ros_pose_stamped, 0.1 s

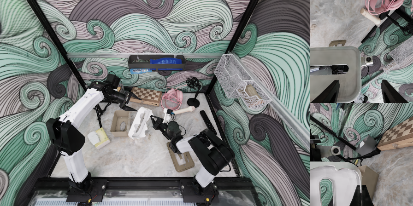R 357 -47 173, 75 67 -1, 40 -46 -79, 2. L 384 42 266, 1 -83 -56, 68 -41 61, 66. Camera -58 -63 799, 65 0 -76, 0 -100 0
right_pose: {position: {x: 0.3570, y: -0.0475, z: 0.1733}, orientation: {x: -0.709, y: 0.066, z: -0.478, w: 0.514}}
right_gripper: {position: 0.0023}
left_pose: {position: {x: 0.3838, y: 0.0423, z: 0.2659}, orientation: {x: 0.821, y: 0.324, z: -0.168, w: 0.438}}
left_gripper: {position: 0.0656}

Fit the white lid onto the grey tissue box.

right_pose: {position: {x: 0.3576, y: -0.0463, z: 0.1885}, orientation: {x: -0.696, y: 0.061, z: -0.491, w: 0.521}}
right_gripper: {position: 0.0000}
left_pose: {position: {x: 0.3830, y: 0.0422, z: 0.2575}, orientation: {x: 0.819, y: 0.332, z: -0.183, w: 0.431}}
